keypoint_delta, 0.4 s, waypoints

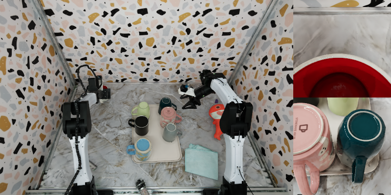R 220 745 586, -70 71 -1, -2 -1 100, 72. L -288 833 732, 0 70 72, 100 0 0, 85. Camera 882, 1 77 64, 100 -1 0

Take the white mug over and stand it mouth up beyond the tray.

R499500499499496491499500500 L498503499455505497538503496
